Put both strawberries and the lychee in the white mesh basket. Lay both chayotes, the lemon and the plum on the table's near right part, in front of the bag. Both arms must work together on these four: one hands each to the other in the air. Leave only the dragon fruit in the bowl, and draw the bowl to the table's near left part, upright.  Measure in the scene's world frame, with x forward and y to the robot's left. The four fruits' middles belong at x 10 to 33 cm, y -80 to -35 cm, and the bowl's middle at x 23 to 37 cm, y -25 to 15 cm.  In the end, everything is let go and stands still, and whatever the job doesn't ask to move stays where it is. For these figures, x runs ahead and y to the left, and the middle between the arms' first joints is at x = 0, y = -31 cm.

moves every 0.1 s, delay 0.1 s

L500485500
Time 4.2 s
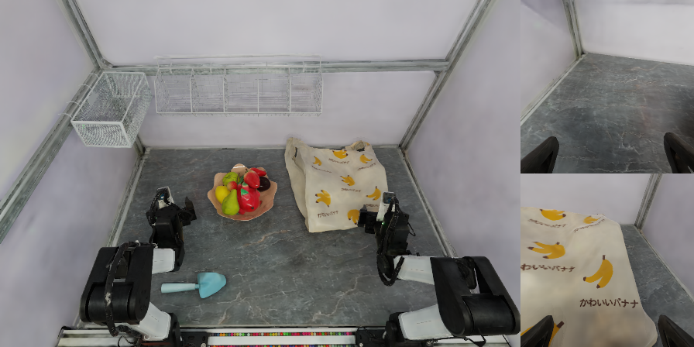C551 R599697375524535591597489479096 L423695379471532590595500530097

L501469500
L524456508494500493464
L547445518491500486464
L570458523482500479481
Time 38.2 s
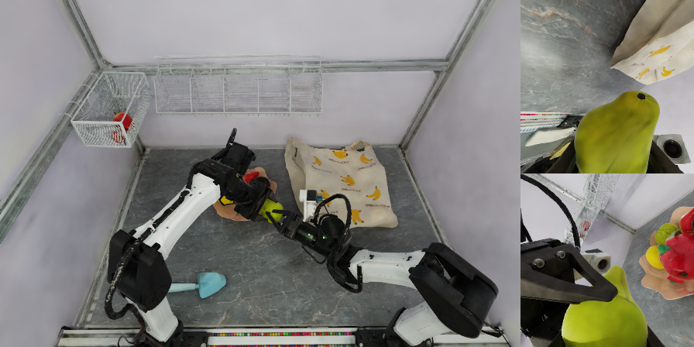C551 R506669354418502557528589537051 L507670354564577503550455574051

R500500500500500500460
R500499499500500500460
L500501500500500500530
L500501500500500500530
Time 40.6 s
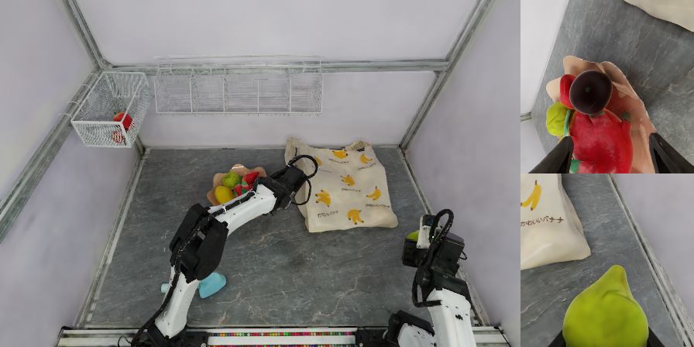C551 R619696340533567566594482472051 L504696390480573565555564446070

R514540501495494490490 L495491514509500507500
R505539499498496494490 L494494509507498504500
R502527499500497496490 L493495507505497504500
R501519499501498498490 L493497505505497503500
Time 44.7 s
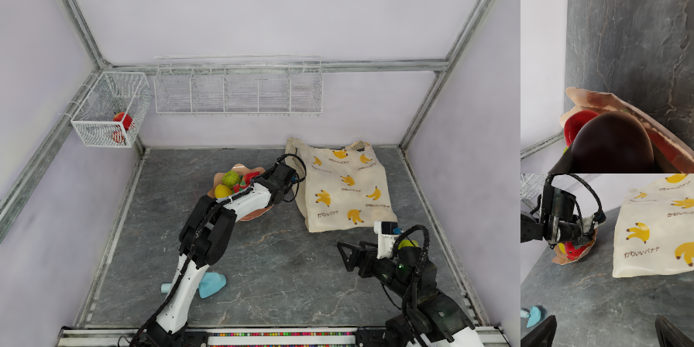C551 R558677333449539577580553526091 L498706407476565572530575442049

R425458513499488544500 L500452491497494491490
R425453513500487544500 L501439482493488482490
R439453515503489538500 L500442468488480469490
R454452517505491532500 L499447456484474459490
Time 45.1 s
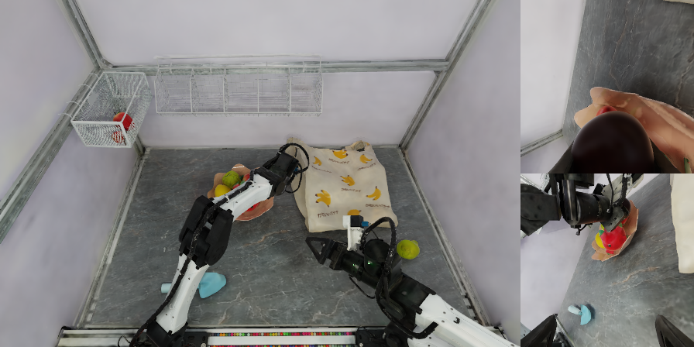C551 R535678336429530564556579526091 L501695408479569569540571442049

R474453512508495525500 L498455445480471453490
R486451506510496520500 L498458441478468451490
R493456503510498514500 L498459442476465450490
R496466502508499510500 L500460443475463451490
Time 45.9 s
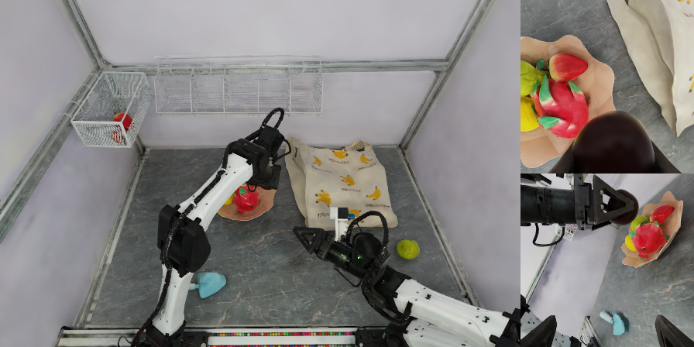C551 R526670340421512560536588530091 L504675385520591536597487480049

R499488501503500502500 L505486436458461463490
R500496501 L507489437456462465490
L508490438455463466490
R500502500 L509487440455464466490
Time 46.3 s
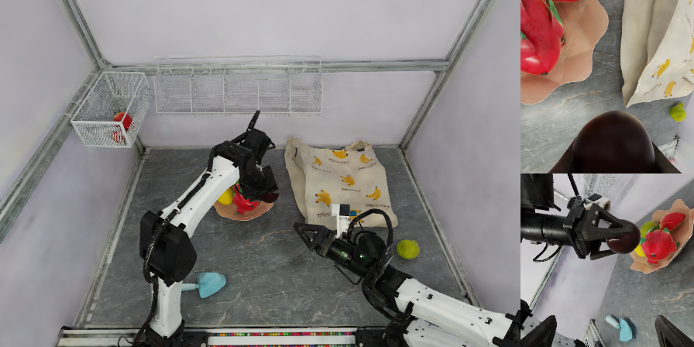C551 R525666340420507560533588533091 L506674369541590514586456527049

R500502500 L510483451463469470490
R500502500 L510481461470474474490
R500502500 L509481475481483481490
R500502500 L505484484488490487490
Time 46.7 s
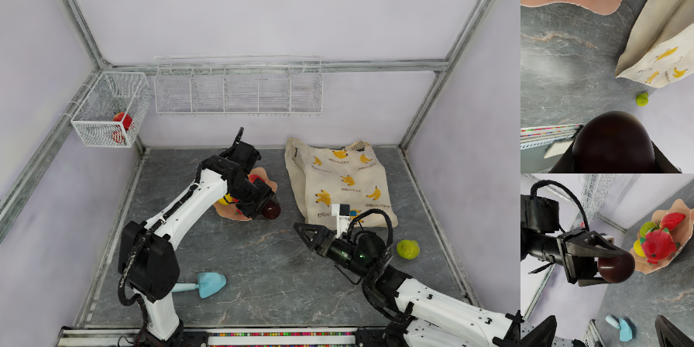C551 R525666340420507560533588534091 L508674356560580501560454566049

R500503500 L502487490493495492490
R500503500 L499490490495498495490
R500503500 L497492488496499497490
R500503500 L496493488496500497490
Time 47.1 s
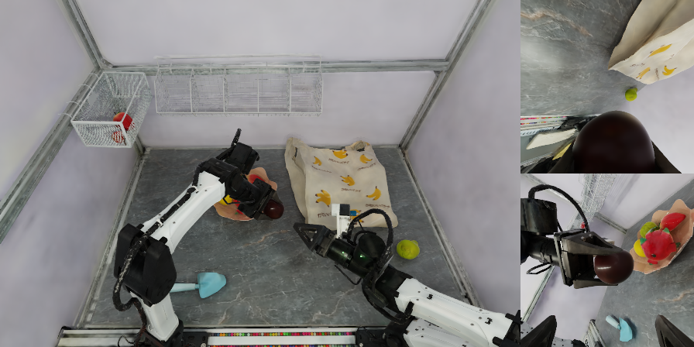C551 R525666340420507560533588534091 L509672356565576501552454572049

R500503500 L496493489497500498490
L497495492
L498498494
L499502495
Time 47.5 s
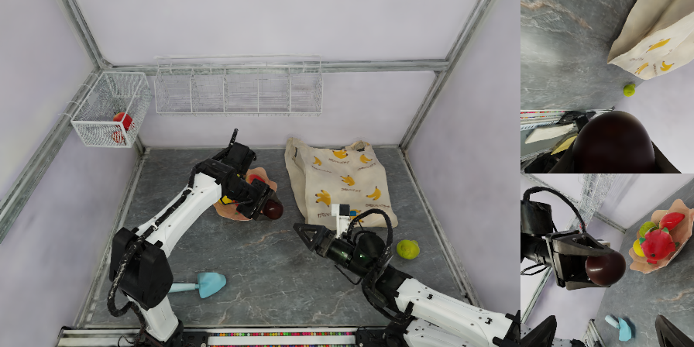C551 R525666340420507560533588534091 L509669354567574500551453573049

L499504497
L499503499
hold
hold
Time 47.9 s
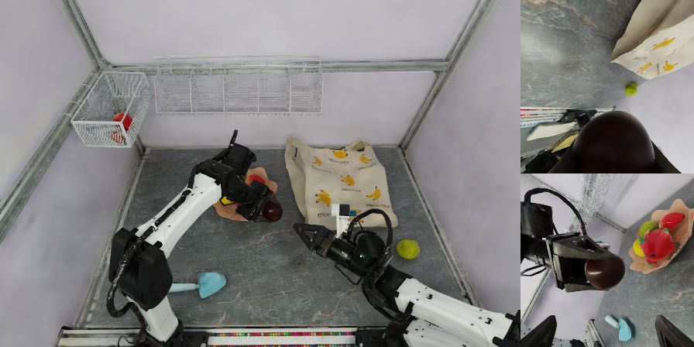C551 R525666340420507560534588534091 L508670353567574499551455573049

hold
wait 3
R491500506
R483499513500499502500
R472496522502499503500
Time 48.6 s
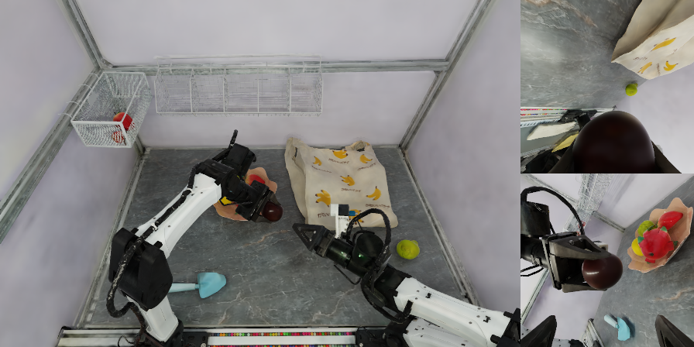C551 R524668341420510560535588532091 L508670353567574499551455574049

R466488525504499506500
R464480524506499507500
R467476524506500508500
R476478519506501507500
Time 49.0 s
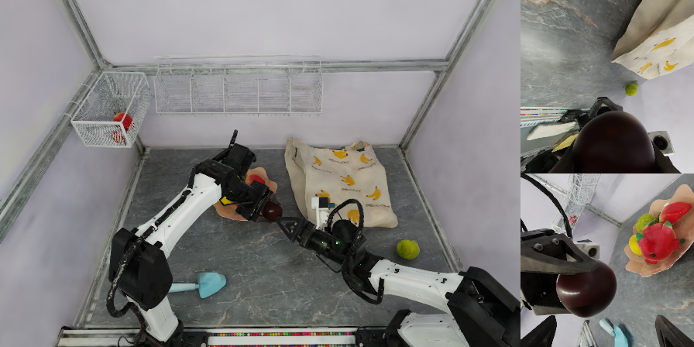C551 R514671349419513557536588531091 L508670353567574499551455574049

R483482514504502506500
R492487507503502505500
R496488504502502505500
R499490503502502504500
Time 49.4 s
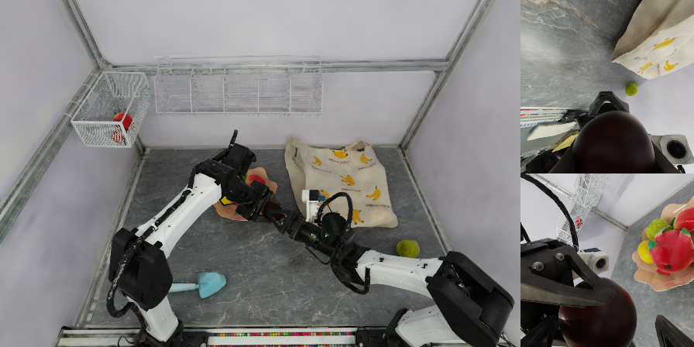C551 R508669353419509558534588534091 L508670353567574499551455573049

R499491502502502504500
R499492502501501503500
R499492502501501503500
R499493501501501503460
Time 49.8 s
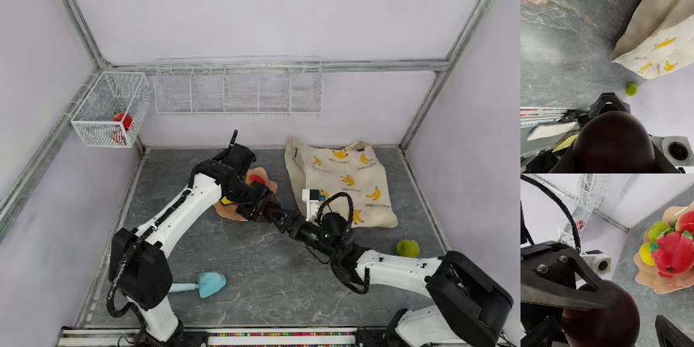C551 R508668353419507558533588534091 L508670353567574499551455573048

R499495501501501502460
R499498500500500501460
R500499500500500501460
R500499500500500501460
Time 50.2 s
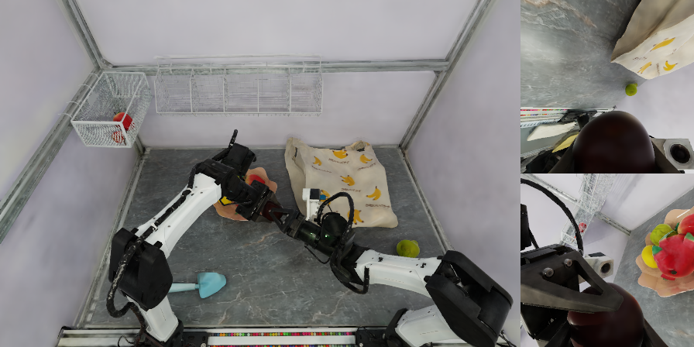C551 R508667354419506559532588535054 L508670353567574499551455573048

R500499500500500500460
hold
L500501500500500500529
L500500500500500500529
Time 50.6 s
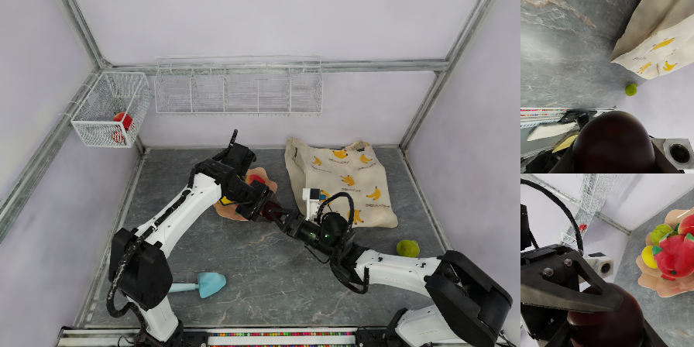C551 R508667354420505559531588535054 L508670353567574499551455573050

R512499491 L491490500500500500525
R523499482 L482481500
R546505475500503493490 L465480509501499506495
R563515472498507485490 L452485515500499512495
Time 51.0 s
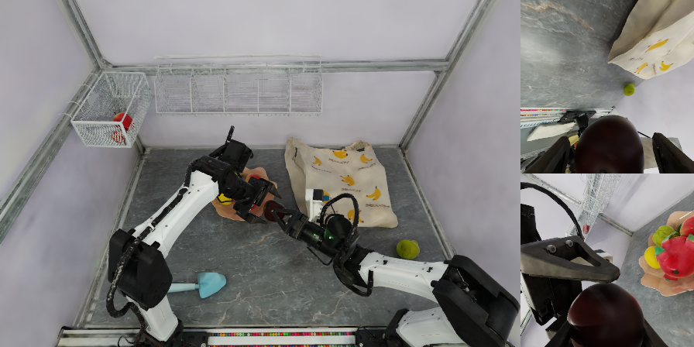C551 R511664351420503559530588536054 L506666355567574501550453573075

R577532482497514470490 L446508528500498522500
R582549490494520457490 L444534536499497530500
R586570496489523447490 L443552540497498535500
R589585497484524442490 L442555542497498536500
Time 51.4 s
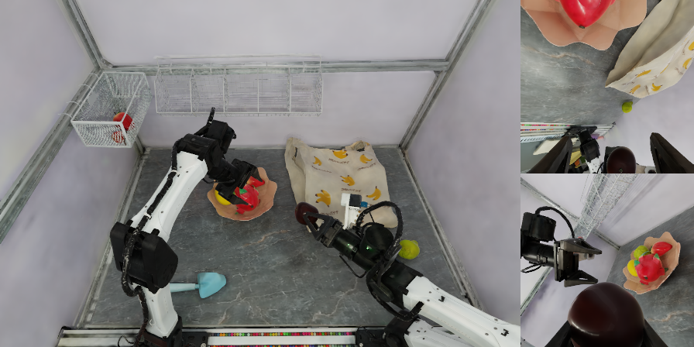C551 R534660345431511572549580535054 L492665368554584509554458573072

R592583496481521443490 L440550545498499535500
R593574493481517446490 L438545546498500534500
R592568490478512451490 L442542541498501532500
R589564486476508455490 L445543536496501530500
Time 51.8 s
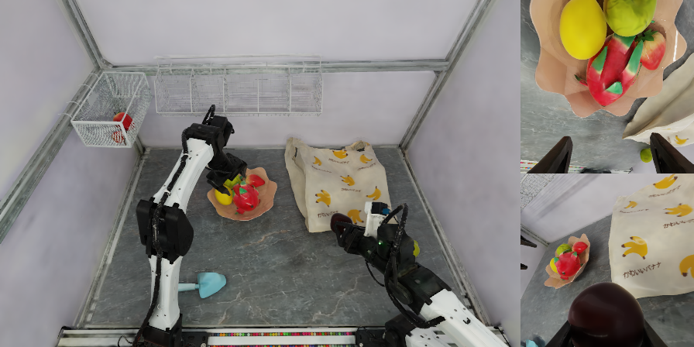C551 R561677347466546582586550508054 L477679387525596511563475574072

R583560484475504460490 L460540516494501523500
R576558482474500464490 L474535503494501517500
R552561483478496474490 L484522491494501512500
R531562485484494482490 L490511493497501508500
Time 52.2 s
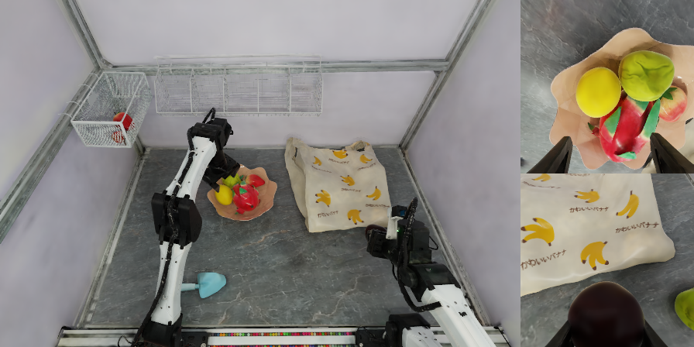C551 R590693347500570572598514487054 L467691395507599508567489574072

R510558487490492490490 L493503496499501505500
R503551489494494494490 L495503495499500504500
R501532495498496497490 L495502494498500504500
R500523497 L496501493498500503500
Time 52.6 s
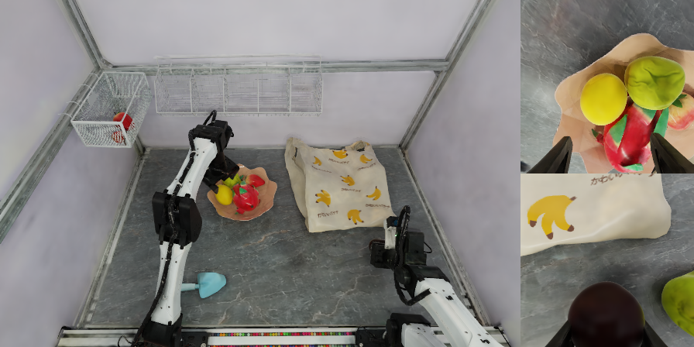C551 R594709344505577563600501491054 L466693395504600507568492573072

R500516496 L496498495
R500514493 L497498494
R500513491497499500490 L498496496
R499514489495499500490 L499494497
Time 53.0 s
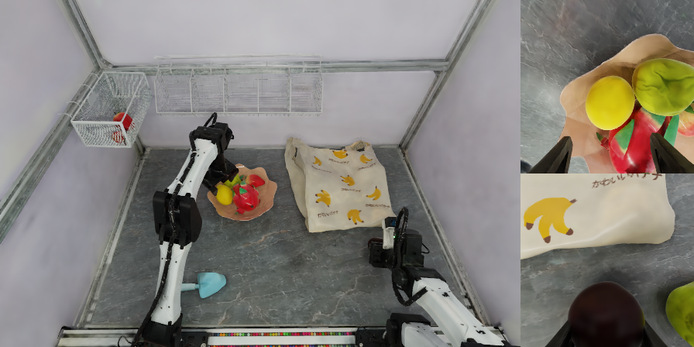C551 R595710346505575566600500492054 L465695394502600505568495573072

R499516487494499500490 L500492499
R500517486494499500490 L500493499
R500515488495500500490 L500495499
R499510491496500501490 L500497500
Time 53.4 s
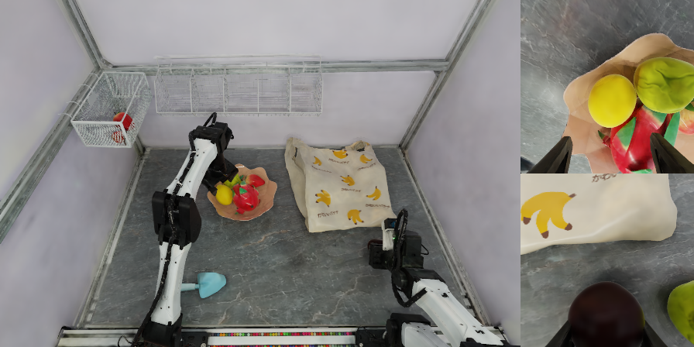C551 R595712345505576565600500492054 L465693393502600506568495573072

R499505495
R499505495
R500504495
R500504496
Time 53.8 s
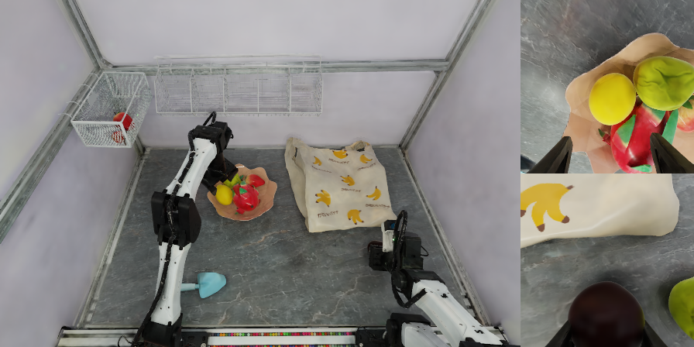C551 R595713344505576565600500492054 L465693393502600506568494573072

R500504496
R500503497
R500503497
R500503497
R500503497
R500503497
R500503497
R499502497
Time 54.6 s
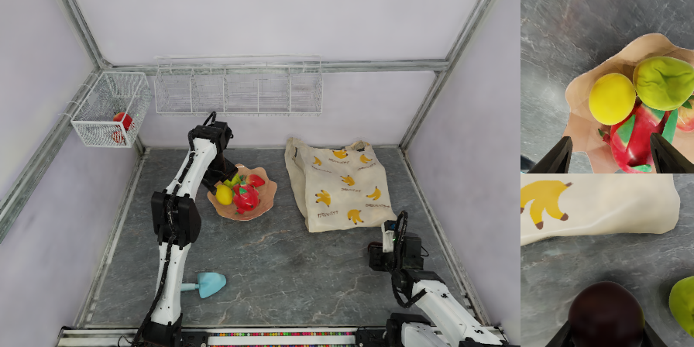C551 R595713344505577564600500492054 L465693393502600506568494573072

R499502498
R500502498 L501502500
R500502498 L501502500
R499502498 L500502500
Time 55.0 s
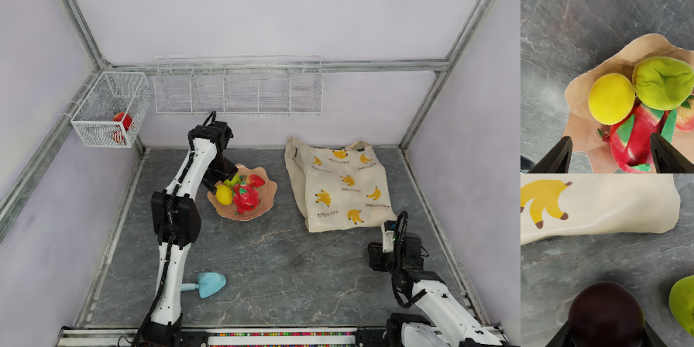C551 R595713344505577564600500492053 L465692393502600507568494573072

R499502498
R499502498
R500502498 L501502500
R500502498
R500502498
R500502499
R500502499
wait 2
R500500499500500500521 L502502500502507507500
R500500499500500500521 L504503500505514514500
R500500499500500500519 L503513502507519519500
R500490509505500499500 L502519504509522522500
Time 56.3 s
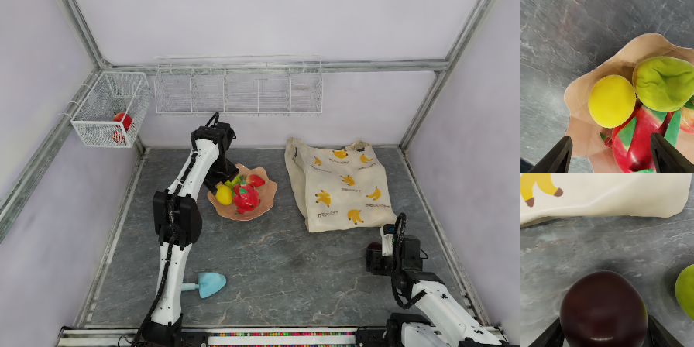C551 R594717340504581558600500492073 L465695393496600507572498569072

R501468514509500499500 L495521511511516516500
R501453511509500499500 L489521520512509509500
R497435506509500501500 L490516521511504504500
R493429499508499503500 L493513518509502502500
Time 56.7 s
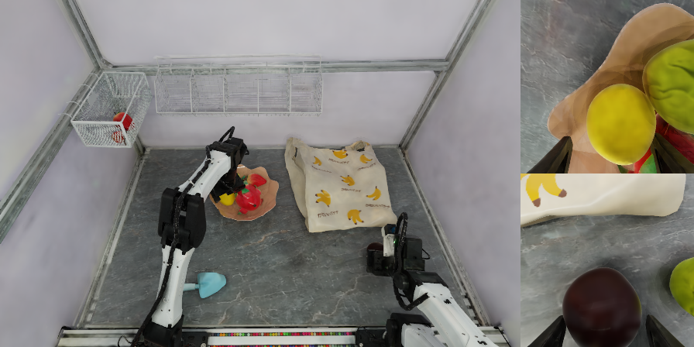C551 R594711340505580560600501492074 L466706392484598511582507556072

R472435493509497513518 L494507512506501502500
R452443489510494523518 L495502507504501502500
R432450491513491534509 L495501504503501502500
R424448496517492541500 L495501503
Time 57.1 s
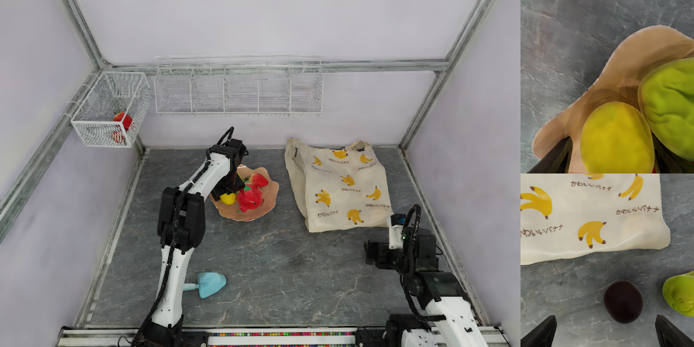C551 R585691338492571570599512499091 L466708396484597516583505556071

R418447500516492545500 L494501501
R416445504516492548500 L494501501
R416447507511492550500 L495501500
R416446509508491551500 L495500500
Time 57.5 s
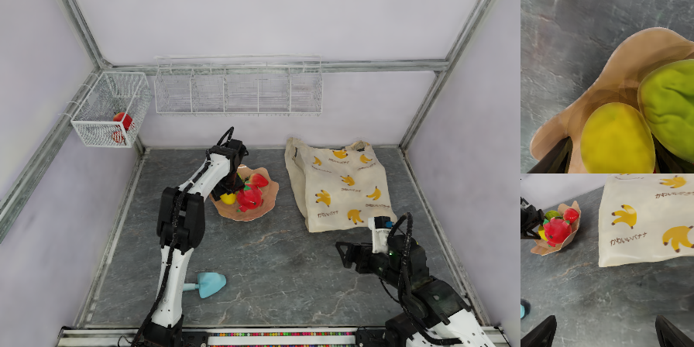C551 R559681334455554571586548518091 L466709396484597517583504555071

R418442513507491551500 L495501500500500501460
R418440514506490551500 L496501500499499501460
R434444518507492543500 L497499500500499501460
R450445522509494536500 L498497500500499500460
